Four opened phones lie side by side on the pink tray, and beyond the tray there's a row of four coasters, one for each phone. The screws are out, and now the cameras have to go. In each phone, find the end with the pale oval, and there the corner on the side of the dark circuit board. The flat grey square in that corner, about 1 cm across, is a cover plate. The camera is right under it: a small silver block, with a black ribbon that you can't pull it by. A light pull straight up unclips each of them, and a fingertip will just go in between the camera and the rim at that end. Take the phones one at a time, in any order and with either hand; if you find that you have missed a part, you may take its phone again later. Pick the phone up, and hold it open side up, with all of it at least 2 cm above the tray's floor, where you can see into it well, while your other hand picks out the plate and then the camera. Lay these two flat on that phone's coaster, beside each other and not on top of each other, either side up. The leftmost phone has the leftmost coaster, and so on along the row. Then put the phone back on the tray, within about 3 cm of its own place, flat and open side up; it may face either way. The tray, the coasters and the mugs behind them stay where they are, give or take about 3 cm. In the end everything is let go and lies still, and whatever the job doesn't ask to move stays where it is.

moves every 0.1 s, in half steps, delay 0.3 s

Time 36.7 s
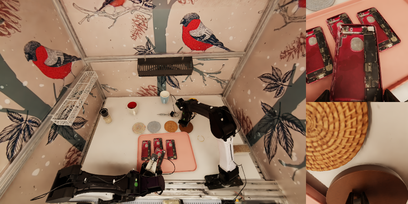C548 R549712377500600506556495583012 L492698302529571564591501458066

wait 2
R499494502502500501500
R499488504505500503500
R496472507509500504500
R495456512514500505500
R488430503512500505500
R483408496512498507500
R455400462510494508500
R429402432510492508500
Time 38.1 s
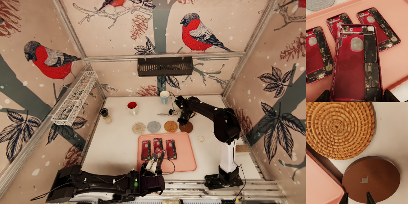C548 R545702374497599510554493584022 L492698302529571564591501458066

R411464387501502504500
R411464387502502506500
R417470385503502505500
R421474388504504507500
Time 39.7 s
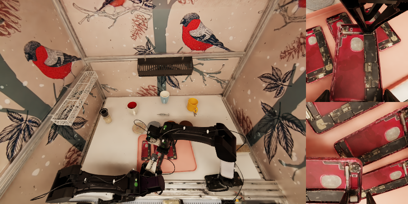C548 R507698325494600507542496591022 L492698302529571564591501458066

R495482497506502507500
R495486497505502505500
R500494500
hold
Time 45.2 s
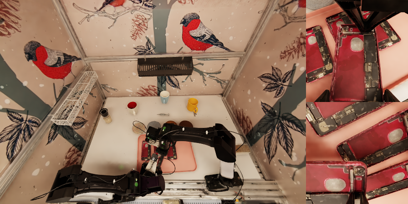C548 R506699324494600508543495590008 L492699302529572563590502457066

L499496504
L501496504
L501496504
L501496504
L501498502
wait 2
L499498504
L499498504
hold
R498492501
R498486501
R498474501
R498460501
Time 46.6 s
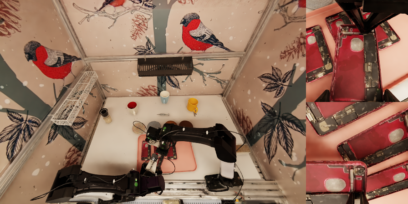C548 R506699324494599508543495590008 L492698302529572563590501457066

R498442499
R498428499 L497506497
R509432512 L516512504495498505490
R523440523497502503500 L534520510490494509490
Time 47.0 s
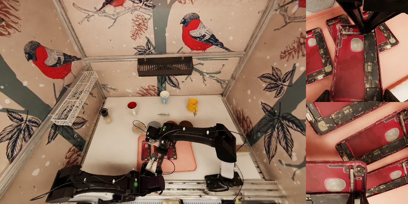C548 R506697324495599510543493590008 L492697303530570565591500458066

R547460548497504503500 L568520524489488507490
R567474574499506502500 L594514536490482501490
R577486590499506504500 L609510540490478494490
R581498590499502504500 L611512544490476494490
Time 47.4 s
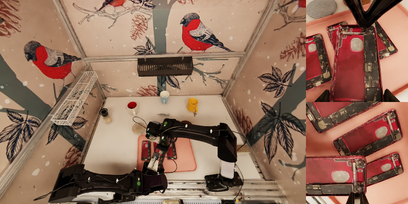C548 R507691326496599510543492590008 L495696305529567568592500461066

R575504590501500504500 L607516545491474496490
R569506592502498506500 L600520544489472499490
R566506594504498507500 L596524543488472501490
R566508596504498507500 L587530541487472505490
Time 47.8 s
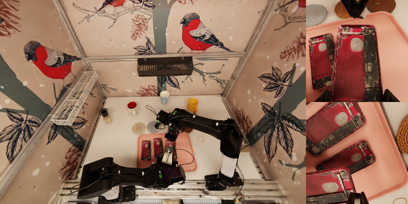C548 R522691343499600510550492586008 L515696313521567571596498473066

R568514596502498506500 L574548539487472507490
R566522596499498504500 L562566533487472512490
R565530599499498502500 L527586518487476514490
R560530602501498504500 L499594504486480516490
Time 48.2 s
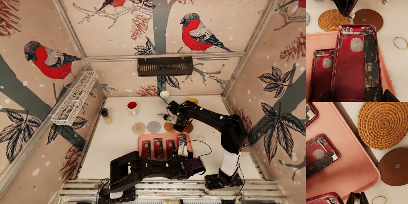C548 R536692358498599512554491584008 L537694322516565575599490487066

R551534594503498505500 L471590493485488521490
R545540585503498505500 L468578490485492521490
R526544561503496505500 L470568489487496520490
R510544545503496505500 L470564489487496520490
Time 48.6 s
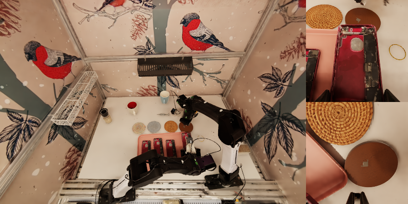C548 R548697371500599510556491582008 L547701327510564576599488497066

R496540526499496504500 L472562489487498520490
R493544512495498503500 L472560489485498521490
R492546500490498503500 L474554488485500521490
R493542498488500501500 L475550490486500518490
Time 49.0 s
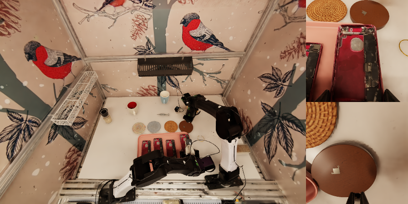C548 R556704381500599512557490582008 L546707326505565576600492501066

R495532495490500503500 L477546490486500518490
R493526498490500503500 L477544490486500516490
R492516500495500503500 L475544490486500518490
R492514500495500503500 L475542490486500516490
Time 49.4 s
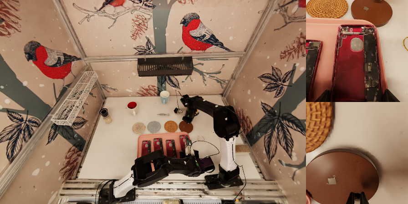C548 R556709382501600509556492583008 L545709326504566575600494501066

R492510500495500505500 L475542490486500516490
R492510500495500505500 L475542490486500516490
R492510500495500505500 L478540487488500516490
R492510502 L482530488488500511490
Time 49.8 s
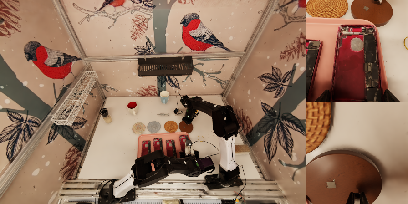C548 R556710381502600508556493583008 L545709326503566575600494501066

R494508502 L491516490491500506490
R495502503 L498504492
R498496507 L498504494
R499496504 L499504496
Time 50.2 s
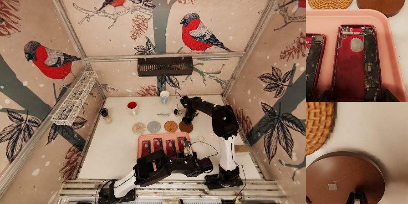C548 R556712381501600506556495583008 L542714326499568573600500501066

L499502498
L499502498
hold
hold
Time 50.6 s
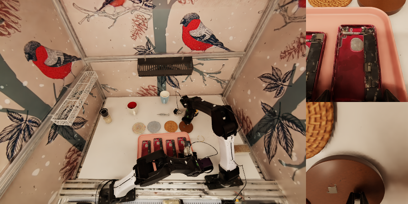C548 R555712382499600506556496583008 L542714325498570572600501502066

hold
hold
R502500499499500498514 L499502498498500501514
R502500499499500498513 L499502498498500501513
R500500500499500498508 L499502498500500500512
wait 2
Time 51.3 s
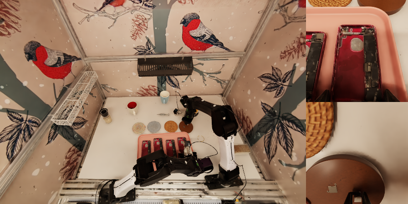C548 R555712382499600506556496583016 L542714325498570572600501502072

hold
R501494502504500499500 L500496500
R499488502 L501490502501500498500
R498472507509500502500 L505476503502500493500
R496456509514500505500 L507462502504500491500
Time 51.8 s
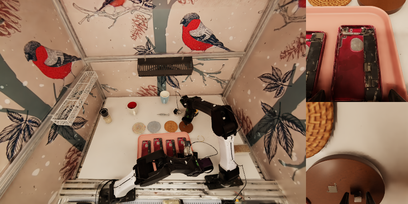C548 R555712381499600505556496583020 L542714325498570571600501502078

R498438507512500505500 L507440502502500491500
R497420503511498503500 L507420502502500491500
R500408475509494502500 L476406496500502492500
R505406447504492501500 L448400491500502492500
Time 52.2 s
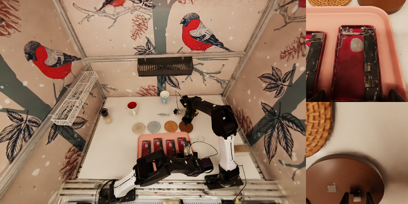C548 R556711382500600506556495583020 L542714325498570571600501502078

R511416415500490500500 L413424483499502496500
R510434396496486499500 L396454482498504501500
R507456399495486497500 L410486486
R505468414496488499500 L432502493498504501500
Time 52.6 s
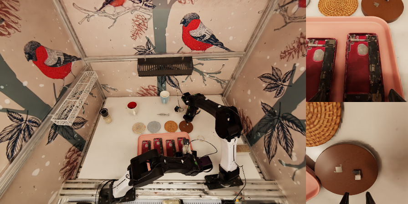C548 R556701379499600509555493583020 L537705324499571570600499501078

R503478448498492501500 L469504500
R501484471 L490504503500504494500
R498488486 L503494505502504491500
R499490488 L508486506504502491500
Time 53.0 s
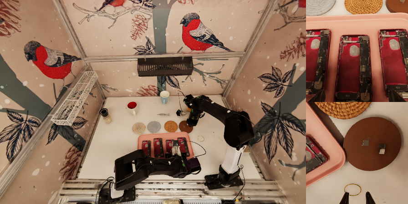C548 R558694366499600505551496586020 L522704321496573569600504501078

R498490486 L506484507504502493500
R498490486 L504482507504502493500
R497490490 L502482506502502493500
R495490497 L502482506503502495500
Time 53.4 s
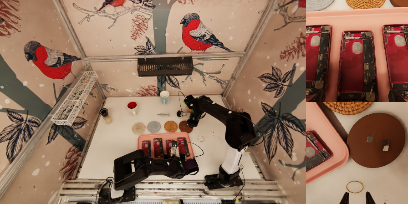C548 R558694364500600505550496587020 L521706320497573568600504500078

R496496499 L502482506503500495500
L503486503
L503492503
L501496502
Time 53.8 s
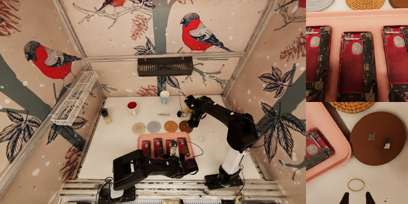C548 R558692363499600506549495587020 L521706321499573568600502500078

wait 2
L497508505
L493516506
L491522506
L493520504502500501500
L499520502
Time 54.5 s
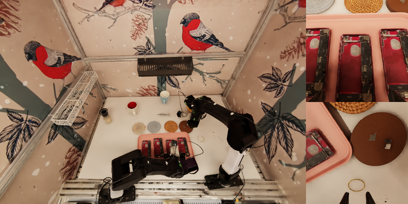C548 R558692363499600506549496587020 L521705321500573569600500500078

L501522502
L501526502
L498532501
L496532501
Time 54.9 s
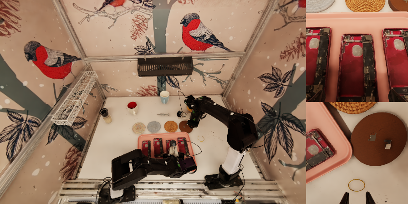C548 R558692363499600506549496587020 L520706322501572569600499500078

L494530500500500506500
L492526500500500508500
L494524500500498508500
L492524500500498508500
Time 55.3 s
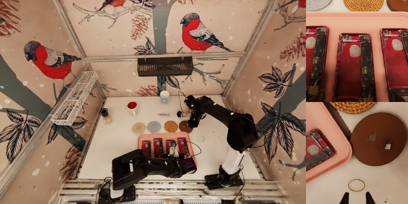C548 R558692363499600506549496587020 L521708322502572569600498500078

L494522500500498506500
L496516499
L498506501
hold
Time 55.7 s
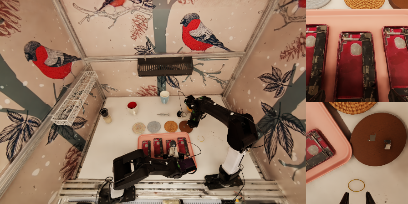C548 R558692363499600506549496587020 L521709322501572569600499500078

hold
hold
hold
hold
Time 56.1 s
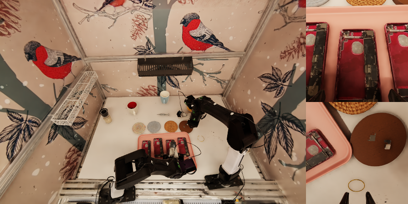C548 R558692363499600506549495587020 L520711322500572569600501500078

L500506500
L499512498
L499518498
L498520499
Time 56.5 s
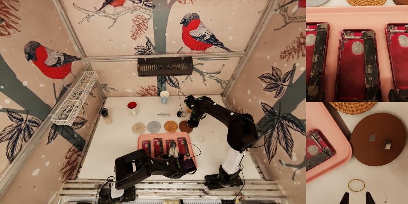C548 R558692363499600506549495587020 L520711322499572569600501500078

L499518498
L499510498
L499504498
hold
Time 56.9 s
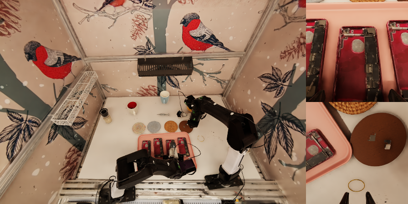C548 R558692363499600506549495587020 L520713322499572569600501500078

hold
hold
hold
hold
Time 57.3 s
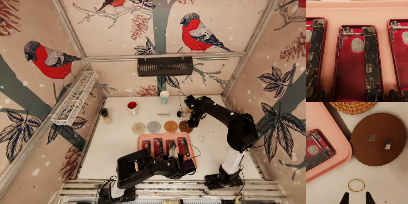C548 R558692363499600506549495587020 L520714322499572570600500501078

hold
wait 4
L499502498498502501460
L499502498498502501460
L501502498498502501460
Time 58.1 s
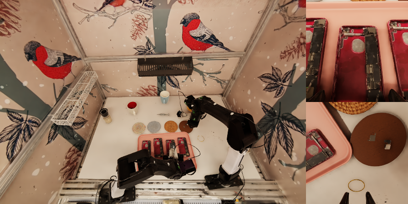C548 R558692363499600506549495587020 L520714322499571570600500501078

L501502498498502501460
L501502498498502501460
L503496497498502499490
L506490498499502496490
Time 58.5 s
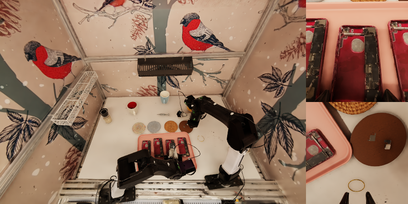C548 R558692363499600506549495587020 L520714322499571570600501501066

L508476500500500492490
L513462501501500487490
R478500487 L513444501501502489490
R454498475500498500500 L511428503504502491490
R421496458502496501500 L485424489507512494490
R402494447503498503500 L462426475507522496490
